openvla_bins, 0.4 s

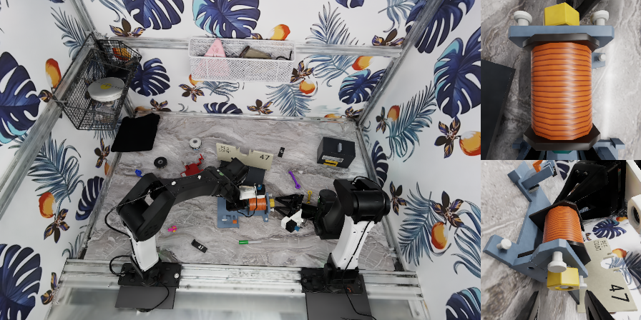R 146 170 962, -92 -20 35, 0 -87 -49, 43. L 13 168 954, 42 49 77, 6 83 -56, 26. Camera 936, 2 -56 -83

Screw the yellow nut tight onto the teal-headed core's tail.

121 127 127 129 128 128 119 128 128 128 128 128 128 34
